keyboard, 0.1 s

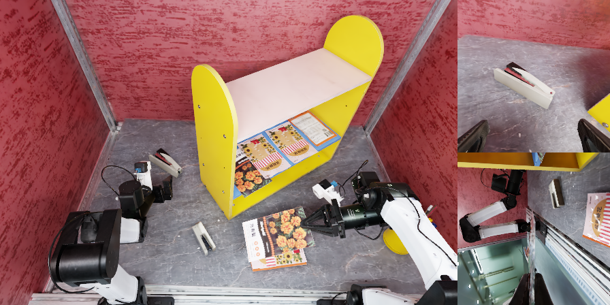R 214 650 300, -93 38 -2, 38 93 0, 4. L -236 778 524, 14 32 94, 98 -15 -9, 88. Camera 871, 1 77 64, 100 -2 0

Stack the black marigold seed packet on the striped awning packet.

R> d2 f8 w2 x4
